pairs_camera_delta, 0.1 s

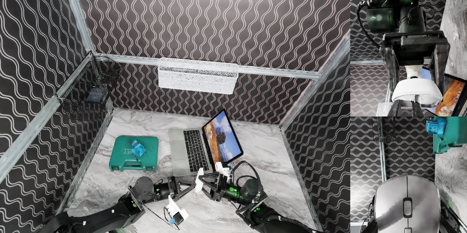R 101 255 682, -94 -27 22, -3 70 72, 58. L 62 261 658, 98 -14 16, -3 66 75, 13. Camera 876, 3 -67 -74

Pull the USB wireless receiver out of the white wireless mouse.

R: position x=+2 y=+0 z=+2 rotation rx=-0.4 ry=+0.6 rz=+0.3 grip=-6 | L: position x=-3 y=-1 z=+2 rotation rx=+0.1 ry=-0.8 rz=-1.1 grip=-5
